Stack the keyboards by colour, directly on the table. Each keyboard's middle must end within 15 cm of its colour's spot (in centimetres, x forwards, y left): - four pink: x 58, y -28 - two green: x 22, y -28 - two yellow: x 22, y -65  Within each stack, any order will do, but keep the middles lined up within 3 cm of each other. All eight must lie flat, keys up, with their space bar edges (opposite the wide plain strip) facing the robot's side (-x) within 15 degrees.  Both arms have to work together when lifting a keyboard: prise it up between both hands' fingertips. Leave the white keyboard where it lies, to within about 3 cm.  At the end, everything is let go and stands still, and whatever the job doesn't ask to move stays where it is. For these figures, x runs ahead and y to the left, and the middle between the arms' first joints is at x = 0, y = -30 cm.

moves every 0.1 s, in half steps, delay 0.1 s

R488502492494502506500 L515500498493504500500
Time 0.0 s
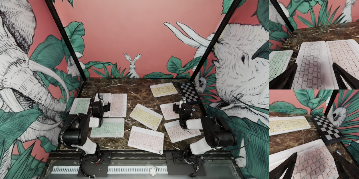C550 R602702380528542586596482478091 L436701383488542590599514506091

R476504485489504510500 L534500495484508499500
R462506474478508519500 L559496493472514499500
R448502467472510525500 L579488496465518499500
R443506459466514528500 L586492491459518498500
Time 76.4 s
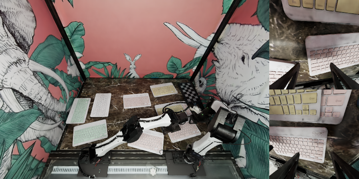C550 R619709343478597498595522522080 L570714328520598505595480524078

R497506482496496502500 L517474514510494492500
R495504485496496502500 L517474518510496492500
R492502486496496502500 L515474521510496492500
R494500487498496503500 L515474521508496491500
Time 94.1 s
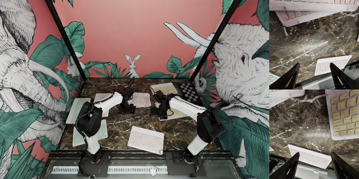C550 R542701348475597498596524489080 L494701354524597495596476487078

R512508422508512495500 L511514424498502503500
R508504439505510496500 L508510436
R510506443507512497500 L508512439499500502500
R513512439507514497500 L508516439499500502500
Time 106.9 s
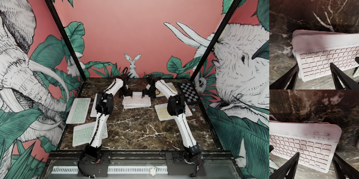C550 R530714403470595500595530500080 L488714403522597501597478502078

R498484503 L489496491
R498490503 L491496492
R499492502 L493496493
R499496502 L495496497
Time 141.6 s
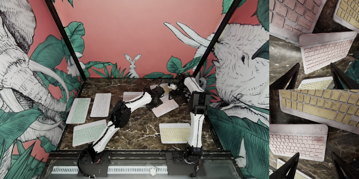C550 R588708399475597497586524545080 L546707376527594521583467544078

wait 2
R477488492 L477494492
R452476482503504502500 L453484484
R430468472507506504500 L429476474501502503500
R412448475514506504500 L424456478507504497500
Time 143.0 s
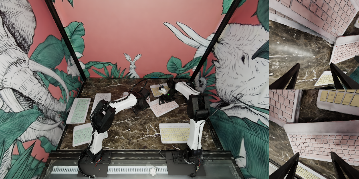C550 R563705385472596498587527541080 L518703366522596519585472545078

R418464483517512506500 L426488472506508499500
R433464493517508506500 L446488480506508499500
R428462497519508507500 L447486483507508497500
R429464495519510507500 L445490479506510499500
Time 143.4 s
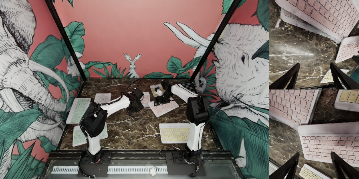C550 R553705380470595500587527540080 L507701362522596519585471544078

R419466486518512509500 L425496469504510500500
R432464495517510506500 L445492479504508500500
R429462495519510507500 L447492478506510499500
R428464497519512507500 L444494476504510500500
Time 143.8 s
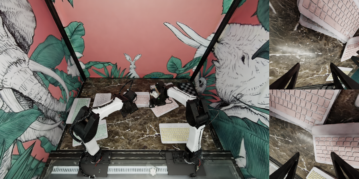C550 R542704375468595502588529538080 L497700359522595520586471542078

R420466487519512507500 L423500465503510502500
R435464494520510506500 L442498475503508502500
R434464496520510506500 L443498473503510502500
R433464497521514508500 L440502471502512501500
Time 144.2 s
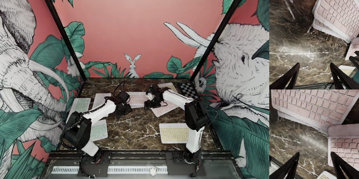C550 R531704370466594505588530537080 L486699355522595521586471541078

R420464492521514508500 L421506464501510503500
R434464496519510507500 L442502472501510503500
R431462496521512508500 L446502470501512503500
R430462498521514508500 L441506467501512503500
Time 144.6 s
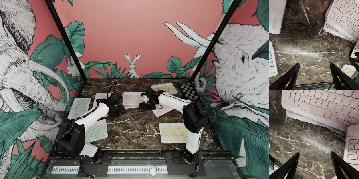C550 R521704365465593508588530536080 L476699352522595522587471540078

R419464493522514510500 L421510457498512503500
R431464496520512510500 L443506466499510502500
R428466497519512512500 L448506467501514503500
R426468500519514512500 L443510463499514502500
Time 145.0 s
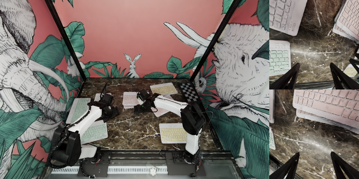C550 R511703360464593511589530535080 L464698348521595523587472539078

R415470496520514510500 L423512458498512503500
R426472500520512510500 L446508466498512503500
R419474501519512512500 L452508464499516502500
R418476502519514512500 L445512463499518502500
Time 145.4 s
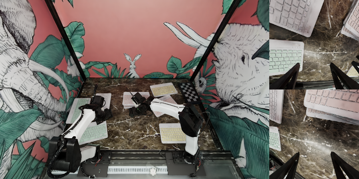C550 R502702355463592515589531533080 L453699345519595523588473539078

R406478499519514512500 L426512455499514502500
R418476502517512511500 L452510464499516502500
R417474499519512512500 L456510465499518502500
R416474501519516512500 L450512463498520499500
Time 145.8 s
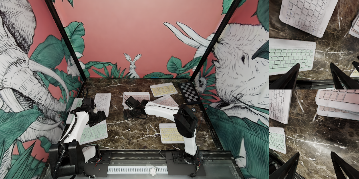C550 R492703351462591518589531532080 L442699340518596523589474538078

R404474498520516513500 L431514459498516499500
R420476499517512514500 L455512467500516500500
R419476496516512512500 L461512468500520500500
R418476498516514512500 L455514467500520500500
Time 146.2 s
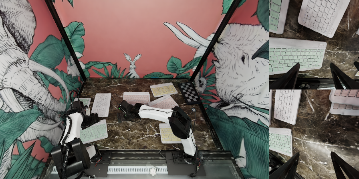C550 R481704347461589521590532531080 L431700336517596523589475538078

R403476493517516514500 L437514462498516499500
R425480490517512511500 L457514470498518499500
R426484486515512510500 L458512476501522498500
R423482491515514510500 L449508479506520499500
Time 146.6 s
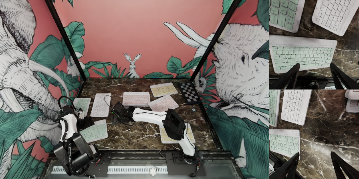C550 R470704343459588525590534529080 L421702331516596521590477536078

R408482491516516512500 L430508476504516500500
R430484491514512511500 L449504487504516500500
R437490484513512509500 L454508490506520502500
R440492490513514509500 L455512488506518502500
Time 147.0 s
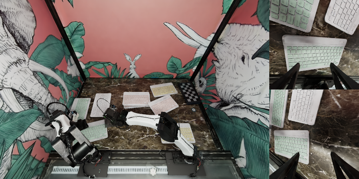C550 R459705339457586529589535528080 L410703327517596521591477534078

R432490495515514510500 L449516487504514500500
R440492490513512509500 L453514492506514502500
R461490494511510505500 L471506501506514502500
R471490501510510506500 L477508502506512502500
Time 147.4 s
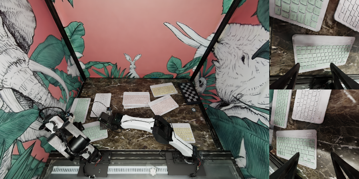C550 R451707336456584532589536526080 L403706323518596520592476532078

R474490507510510506500 L482512503506510502500
R472492506512510508500 L480516502504506500500
R469494504512508508500 L482516503504506500500
R469494500512506508500 L486514503504506500500
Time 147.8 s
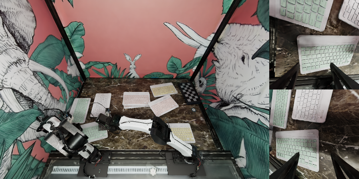C550 R449709336457584533590536525080 L400708322517596521593477529078

R468490498512506508500 L486514503504506500500
R468486501511506509500 L486514503504506500500
R470486502511506509500 L489514502
R476484504512506508500 L493510503
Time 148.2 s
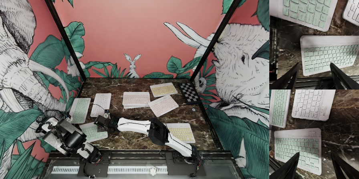C550 R447711335457584533590536525080 L398710322517596521593477528078

R480482506512506508500 L497506505
R482480505512506508500 L500504504
R482478505510506506500 L500504504
R482478505509506508500 L502504504
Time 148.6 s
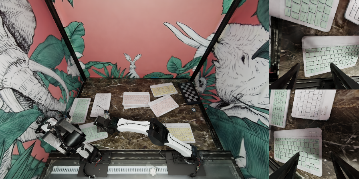C550 R446711335457584534590536524080 L397710322516596522594478528078

R482478505509506508500 L502504504
R485484505508504505500 L502502504
R485486505507502507500 L502500504
R490490505504502505500 L502500504
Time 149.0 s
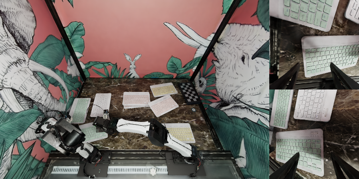C550 R445710335457582537590537524080 L397711322517596521594477527078

R497496505
hold
hold
hold
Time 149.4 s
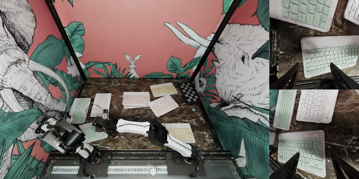C550 R444709335456581539589538524080 L397711322518596522594477526078

hold
R494512498501500503500 L498512503501498503500
R489520498 L495522504
R490526496 L495528504
R498534496 L504530500
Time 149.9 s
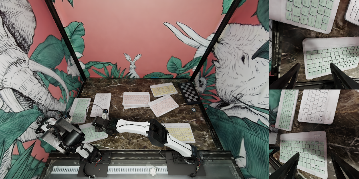C550 R443709335454580539589539524080 L396712323516596523594478526078

R502534494 L508528498
R504528493 L509522496
R507530493 L512522496
R510530492499498494500 L515520495498500496500
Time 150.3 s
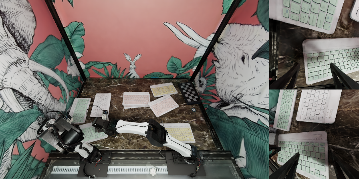C550 R442712336453579539588540524080 L396715323516596524594478526078

R504524490 L519516496
R498520489 L521512497
R499518490 L520508498
R499512490 L515508498
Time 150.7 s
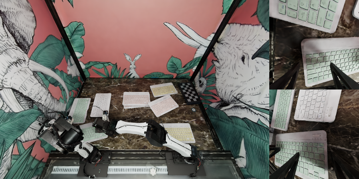C550 R442714336454579539589540524080 L396716323516596523594478526078

R505514492497500493500 L515508498
R505514492497500493500 L515508498
R508514491497498493500 L515508498
R511514490497498493500 L515506498
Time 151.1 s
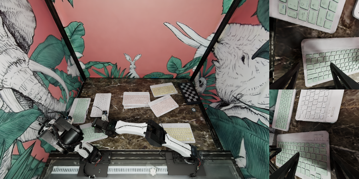C550 R441714336453579540588540524080 L396716323516596524594478526078

R511514490497498493500 L515506498
R511514490497498493500 L515506495496500495500
R511514490497498493500 L513506494497500493500
R510514492497498493500 L513506494497500493500
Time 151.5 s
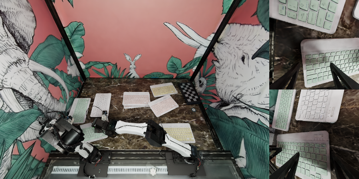C550 R441714336453579540588540524080 L397716323514596524594479527078

R510512492497498493500 L513506494497500493500
R510512492 L513506494497500493500
R507512493 L513506494497500493500
R507510493 L513506494497500493500
R507510493 L513506494497500493500
R507510493 L513506494497500493500
R507510493 L513506494497500493500
R506510494 L513506494497500493500
R508510495 L513506494497500493500
R508508495 L513506494497500493500
R507508497 L513506494497500493500
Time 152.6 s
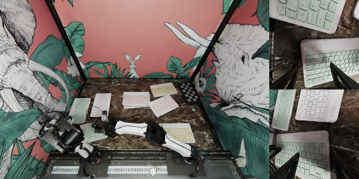C550 R441714335454579540589540524080 L397716323514596524594479527078

R505508496 L513506494497500493500
R505508496 L513506494497500493500
R505508496 L513506494497500493500
R505508496 L513506494497500493500
R507508497 L513506494497500493500
R505508496 L513506494497500493500
R505508496 L513506494497500493500
R504508498 L513506494497500493500
R497506493497500501500 L520504494496500491500
R490502489498498503500 L529502495498500489500
R483502486497498505500 L537502495497500486500
R474502481496496507500 L544502495496500483500
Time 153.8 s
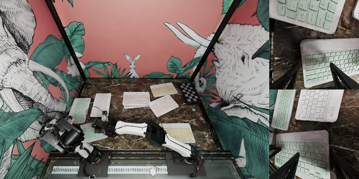C550 R441714335454579540589539524080 L397716323515596524594479526078

R466486478497494512500 L545492493497500482500
R457470482498494518500 L548484492497500479500
R457450489499496521500 L547472490495500478500
R454432487499496523500 L552460488496500476500
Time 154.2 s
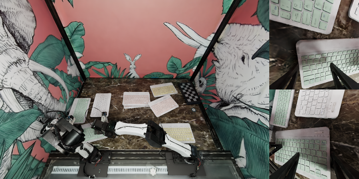C550 R442714333455581537589537525080 L399716324516596524594477526078

R456414491500498526500 L561444487496498473500
R454394494501498532500 L565428491497498475500
R438368503505500544500 L563428498500498478500
R432368506507500549500 L555444499500498478500
